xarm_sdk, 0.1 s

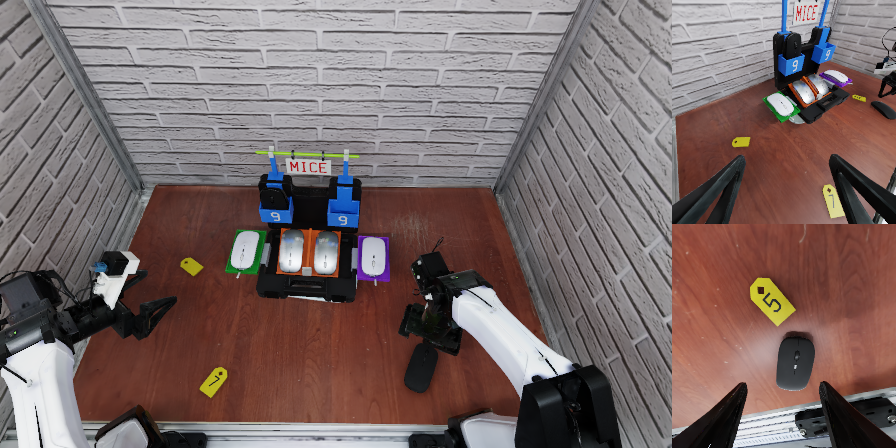R 206 -249 87, 6 2 -100, -37 -93 -4, 74. L 240 294 242, 72 -56 -41, -62 -78 0, 91. Camera -119 -43 881, 63 -1 -77, 0 -100 2
right.set_servo_cartesian([206.3, -248.7, 86.7, -177.8, -2.6, -21.7])
right.set_gripper_position(680)
left.set_servo_cartesian([240.1, 293.6, 242.5, -179.7, -65.8, -38.6])
left.set_gripper_position(838)

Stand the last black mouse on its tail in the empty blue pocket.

right.set_servo_cartesian([189.9, -255.8, 77.1, -180.0, -0.4, -25.5])
right.set_gripper_position(678)
left.set_servo_cartesian([239.2, 292.4, 244.4, -179.5, -66.2, -38.8])
left.set_gripper_position(846)
